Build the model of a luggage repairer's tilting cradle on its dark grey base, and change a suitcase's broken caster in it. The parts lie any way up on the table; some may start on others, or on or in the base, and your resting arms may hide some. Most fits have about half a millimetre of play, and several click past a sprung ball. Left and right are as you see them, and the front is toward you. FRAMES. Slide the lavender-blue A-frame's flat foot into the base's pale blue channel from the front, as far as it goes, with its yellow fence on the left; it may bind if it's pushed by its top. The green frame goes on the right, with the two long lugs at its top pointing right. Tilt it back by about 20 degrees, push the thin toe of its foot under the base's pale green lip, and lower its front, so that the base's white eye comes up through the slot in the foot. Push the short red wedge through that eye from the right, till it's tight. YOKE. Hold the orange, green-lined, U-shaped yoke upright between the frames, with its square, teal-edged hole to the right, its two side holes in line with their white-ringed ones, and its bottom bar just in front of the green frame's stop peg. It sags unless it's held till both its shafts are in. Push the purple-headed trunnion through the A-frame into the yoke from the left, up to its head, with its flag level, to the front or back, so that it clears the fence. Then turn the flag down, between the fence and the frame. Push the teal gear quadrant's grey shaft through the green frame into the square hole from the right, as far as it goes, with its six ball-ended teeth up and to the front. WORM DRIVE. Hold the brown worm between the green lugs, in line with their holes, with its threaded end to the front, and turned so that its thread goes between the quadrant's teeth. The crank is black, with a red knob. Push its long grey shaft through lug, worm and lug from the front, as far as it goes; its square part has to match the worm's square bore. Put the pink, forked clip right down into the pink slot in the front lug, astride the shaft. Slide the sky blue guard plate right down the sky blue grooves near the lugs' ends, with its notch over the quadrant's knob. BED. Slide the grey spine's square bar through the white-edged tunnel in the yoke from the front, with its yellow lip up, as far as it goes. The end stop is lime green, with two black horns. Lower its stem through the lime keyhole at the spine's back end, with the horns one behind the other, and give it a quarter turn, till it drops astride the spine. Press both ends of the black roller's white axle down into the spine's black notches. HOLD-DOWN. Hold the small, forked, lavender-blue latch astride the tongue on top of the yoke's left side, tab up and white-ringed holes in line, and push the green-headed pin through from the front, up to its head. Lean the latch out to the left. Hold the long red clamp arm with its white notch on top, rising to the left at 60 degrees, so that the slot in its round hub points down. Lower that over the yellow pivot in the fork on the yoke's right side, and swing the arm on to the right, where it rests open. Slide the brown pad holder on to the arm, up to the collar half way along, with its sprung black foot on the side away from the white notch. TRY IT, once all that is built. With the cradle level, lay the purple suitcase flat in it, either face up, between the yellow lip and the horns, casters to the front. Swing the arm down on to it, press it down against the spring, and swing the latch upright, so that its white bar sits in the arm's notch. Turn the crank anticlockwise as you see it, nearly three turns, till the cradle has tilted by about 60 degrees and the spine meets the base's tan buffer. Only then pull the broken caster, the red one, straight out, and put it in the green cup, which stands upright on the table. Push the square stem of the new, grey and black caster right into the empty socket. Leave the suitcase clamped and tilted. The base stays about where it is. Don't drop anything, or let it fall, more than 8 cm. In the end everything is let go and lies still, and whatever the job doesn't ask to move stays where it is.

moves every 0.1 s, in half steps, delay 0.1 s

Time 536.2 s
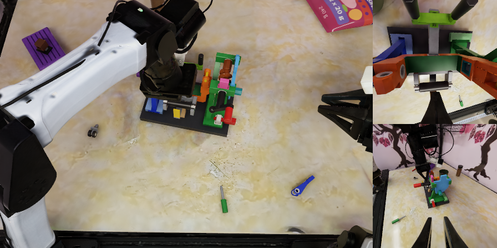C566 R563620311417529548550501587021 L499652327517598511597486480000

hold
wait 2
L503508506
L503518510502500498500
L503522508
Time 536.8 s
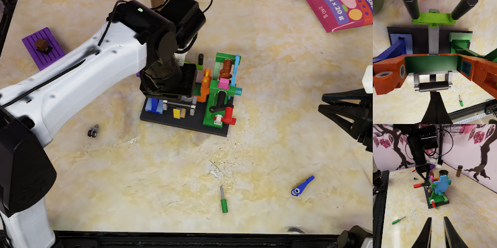C566 R564620311417529548550501587021 L499652327517598511597486480000

L503526506
L500530502
L498528502
L498528500498500502500
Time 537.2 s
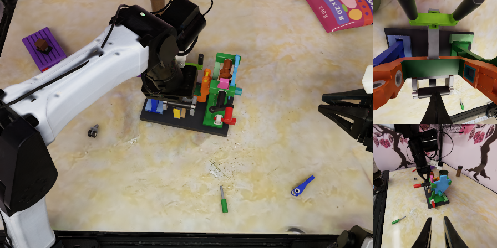C566 R564620311417529548550501587021 L500655328517598512597485480000

L496528499
L491530493495500505500
L489530489493500507500
L486532488493500507500
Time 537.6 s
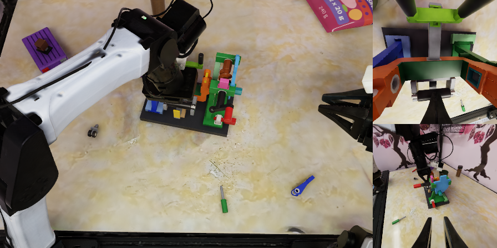C566 R564620311417529548550501587021 L500657328517598511597485480000

L484536486491500509500
L482540482489500509500
L479544480487500512500
L477548477486500514500
L475552475484500514500
L472556473484500516500
L470560472482500516500
L468564470480500519500
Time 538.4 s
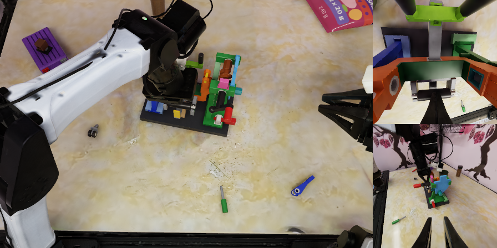C566 R564620311417529548550501587021 L500658328516598511597486480000

L470554472482500516500
L468560468480500519500
L465564466478500521500
L463568462477500521500
L461572461475500523500
L458578459475500525500
L456582457473498526500
L456582457473498526500
L458580457473500526500
L456580457473500526500
L456580457473498526500
L456580457473498526500
L456580457473500526500
L456580457473500526500
L456580457473498526500
L467564466478500519500
L477548477486500514500
L486532486491500509500
L493516493496500502500
L497500492498500500500
L501484494500500498500
L501460494502500498500
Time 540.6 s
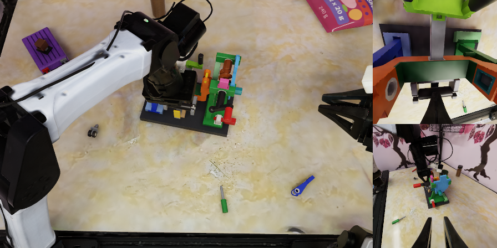C566 R564620311417529548550501587021 L499659327516598510597487480000

L504438498
L504446499
L499466496
L493492489
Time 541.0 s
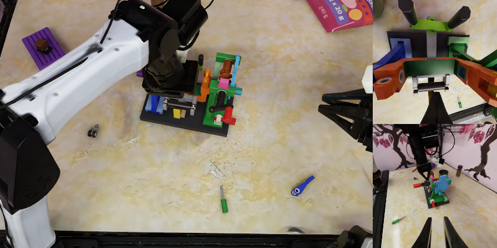C566 R564620311417529548550501587021 L501651329518598512597485480000

L491500489
L495498493
L498498496
L498498496
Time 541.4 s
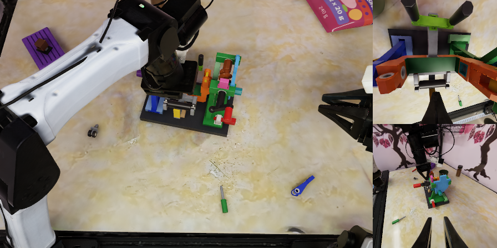C566 R564620311417529548550501587021 L500651328516598511597486480000

L498498496
L498498496
L498498498
L498498498
L500496498
L500496498
L500496498
L500496498
L500496498
L500496500
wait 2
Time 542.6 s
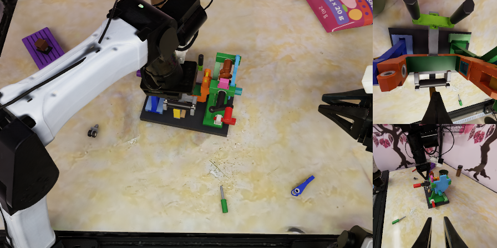C566 R564620311417529548550501587021 L500651327516598511597486481000

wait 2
R493522495496496486500 L490492499498514488500
R487542490495490474500 L478484499497528478500
R475572477492480457500 L453466498503544461500
R467594466491472445500 L436450502509556448500
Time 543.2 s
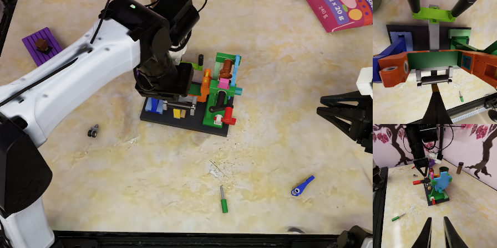C566 R563623311418535546549499587021 L496650326521597507595481476000

R469616450491460431505 L416436493528566436500
R475632435490454421505 L410422487545574424500
R488632425493446414505 L412420473565572423500
R500626421495442414500 L420414470581568423500
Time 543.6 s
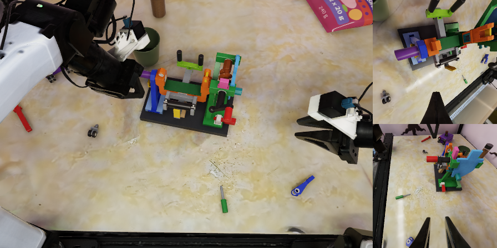C566 R555638304426561527527491596026 L478642324549587509580460455000

R521612425501440415500 L435418462596560433500
R531602427503438417500 L441420461605552440500
R544588434506436419506 L453430462605540452500
R550576437508432420506 L459436467600532461500
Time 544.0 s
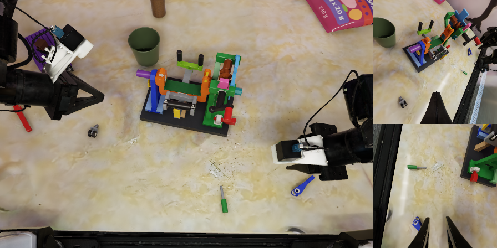C566 R553653293450586507490486599028 L462633317574562527557464426000

R554562449509436428505 L472446473587524471500
R555550455508440434500 L477454477578516478500
R550538467507450447500 L486466482558510482500
R545530472506456453500 L488474487545506486500
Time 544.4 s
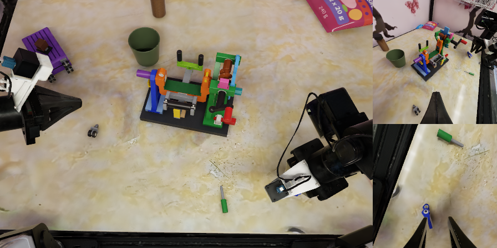C566 R557662285480598501456490589034 L455628312582540541550488414000

R535522477504466465500 L496478499531506490500
R525518479501472474500 L501482504519506491500
R520514483500482482500 L503484506513506492500
R516512484498488488500 L502486504511506493500
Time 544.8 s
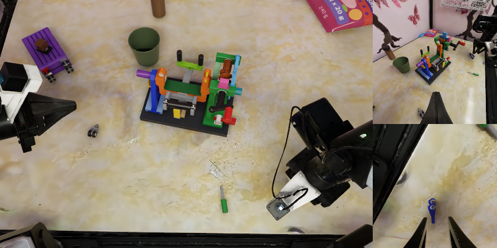C566 R560665283494600502441495581034 L454626311583533545549497413000

R514510486497494490500 L501488504509506493500
R512510486495494493500 L501488504509506493500
R510510487495494493500 L501490504505504493500
R508510485495494495500 L501492504503502496500
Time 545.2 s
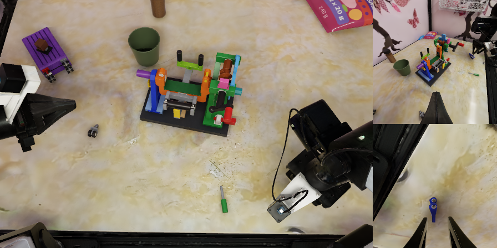C566 R561665283496600503439495579034 L454625311584530545547500412000

R508508487495496495500 L500494502
R505506489 L498496502
R501502496 L499498504
hold
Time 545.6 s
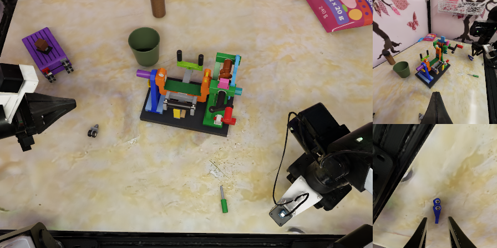C566 R562666281498600501438498578034 L454624311585528544546500411000

hold
hold
hold
hold
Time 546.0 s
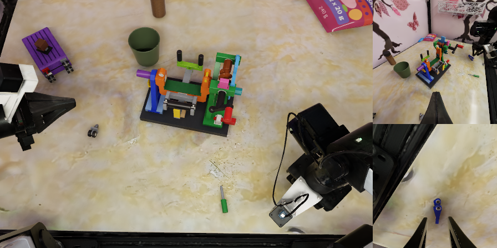C566 R562666281499600501438498578034 L454624312585528545546500411000

R501506504
R499512508502500502500
R499518508
R498518512
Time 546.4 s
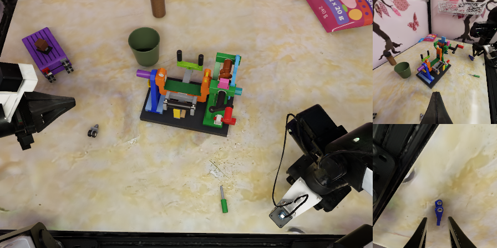C566 R563667280500600499437500578034 L454624312585528545547501412000

R496516515
R494516517504498503500
R494516515504500503500
R494516515504500503500
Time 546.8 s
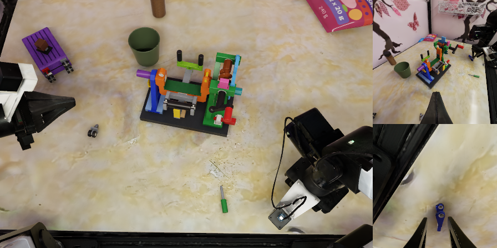C566 R563670280500600499437501577034 L454624312585528545547500412000

R496516513506500503500
R496516515506500503500
R496516513504500503500
R497516510
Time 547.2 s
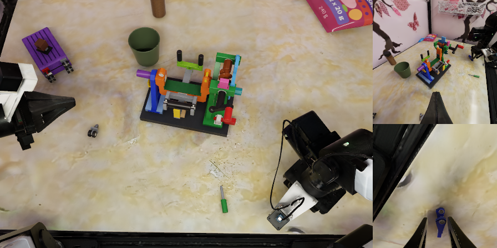C566 R563673280500600499436501577034 L454624312585528545547500412000

R495510511
R495506511
R494500513504502503500
R496500513
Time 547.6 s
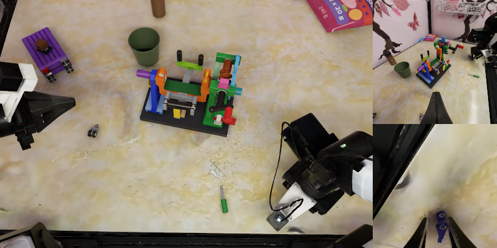C566 R563675280500600499436501577034 L454624312585528545547500412000

R497500510
R495498511
R495498511
R497498508
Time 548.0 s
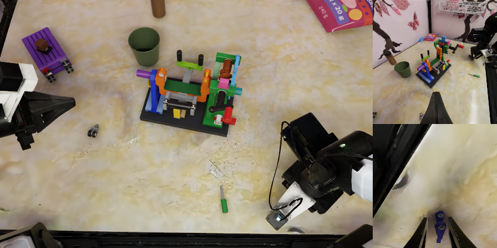C566 R563675280500600499436500577034 L454624312585528545547500412000

R499498506
R499498504
hold
hold
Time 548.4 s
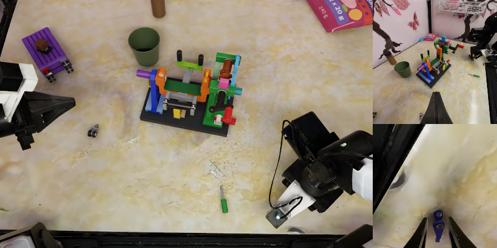C566 R563675281499600500437499578034 L454624312585528545547500412000

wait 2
R498498500500500500465
R498498500500500500465
R498498500500500500484
R498498500502500500484
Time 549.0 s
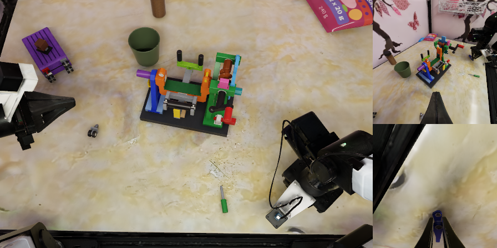C566 R563675281499600500437499578016 L454624312585528545547500412000

R498498500502500500484
R503478494498500498490
R506458487494500497490
R503442494498500498490
R502438498500500500490
R503460492
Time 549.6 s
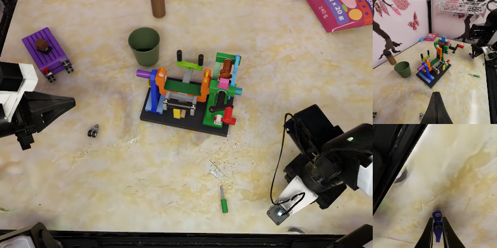C566 R562669283498600502437498578016 L454624312585528545547500412000

R506480487
R508496483494500497490
R506498487
R505498489
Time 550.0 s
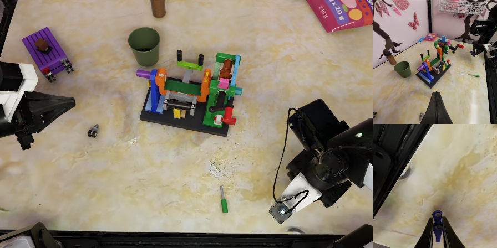C566 R562665282498600501437498578016 L454624312585528545547500412000

R503498492
R503498494
R501500496
R502500498
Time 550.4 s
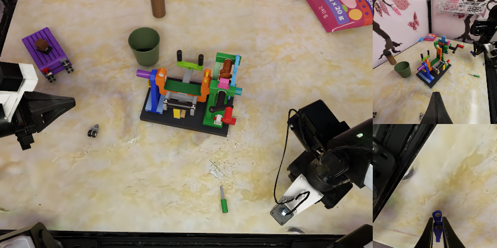C566 R562665282499600500437499578016 L454624312585528545547500412000

hold
hold
R497486506504500501490 L502504504492498499514
R495470511509500505490 L505506509486496500505
R489438524517500508490 L508510517476494501500
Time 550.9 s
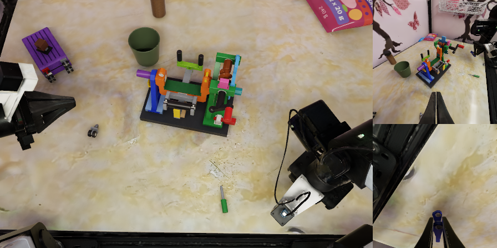C566 R562664282499600501437499578016 L454624312585529545547499412005

R484414532524500513490 L511512525472492502500
R484390532530500516490 L514514532466488502507
R487376526533500518490 L517516538464484503507
R494368513535500518490 L519512542464482503506
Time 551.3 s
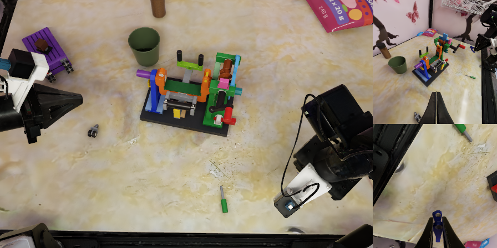C566 R559649287491598516438482576016 L457626314584535542548487413003

R499364506535502518490 L520510546464480503500
R504366498535508520490 L520506548466476502500
R507366495535512524490 L522504548468474500500
R502372514535536540490 L524500549469472498505
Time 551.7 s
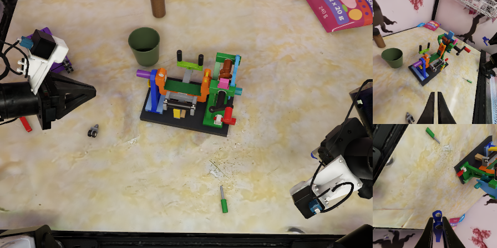C566 R559626287480591537442459570016 L462628319581544539554472420006

R494376535535558554490 L525498551471472498505
R482400563529574565490 L529494553475470495505
R473420586524584574490 L531490552477468495500
R467438605518588578490 L535486552479468493500
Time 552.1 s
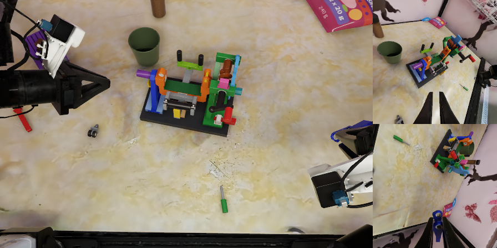C566 R560608289472578556472437573016 L468628324577549539561460431012

R464448613516590581490 L535482556479466491500
R461462618511588583490 L537480556480466488500
R461470618507586586490 L539478551482466486500
R462468614510584592490 L541474549484466486506
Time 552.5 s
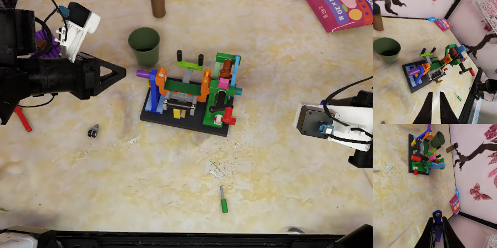C566 R556603302472568568525436573016 L475627329574552542566449445012

R464464610512582595490 L541470549486466484506
R465460603513578597490 L542468547488466481505
R467456601515576601490 L542466545489468479500
R466456595515572603490 L544464543489468477500
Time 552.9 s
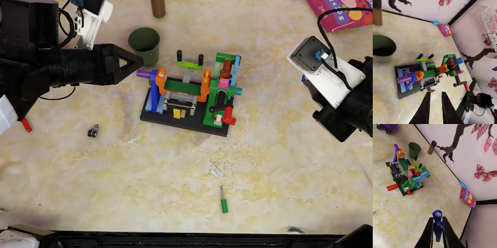C566 R552604315475560576571458557016 L483624333572552545569439460019

R467458591516570605490 L546462543491468477500
R469454587516566607490 L548458540491468475500
R471456584516564609490 L547458538493470475500
R474456578516560611490 L547454536492470473506
